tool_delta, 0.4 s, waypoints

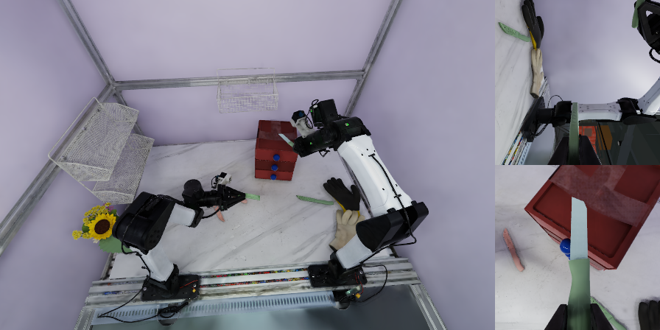R 176 535 512, -30 80 51, 88 3 47, 17. L -34 668 386, 100 -1 5, -1 -100 2, 6. Camera 847, -1 78 63, 100 2 0

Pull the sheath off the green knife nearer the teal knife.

R549530577469506533483 L500500500500500500494
